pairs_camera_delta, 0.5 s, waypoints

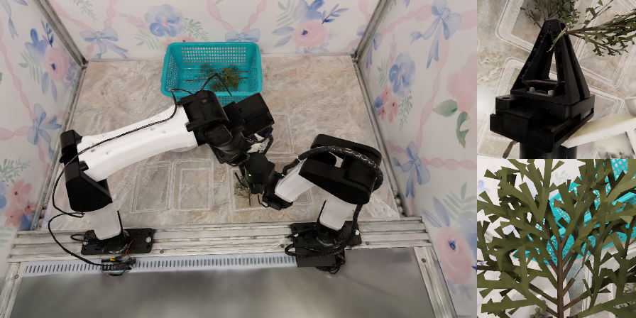R -13 -73 827, -37 -78 50, 73 8 68, 7. L 1 -33 711, 18 9 98, 84 -53 -10, 12. Camera 838, 0 -46 -89

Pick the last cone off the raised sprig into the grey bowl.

R: position x=-2 y=+0 z=+2 rotation rx=-0.2 ry=+0.0 rz=-0.3 grip=-7 | L: position x=-42 y=-68 z=+33 rotation rx=+2.3 ry=+1.6 rz=+6.6 grip=-12
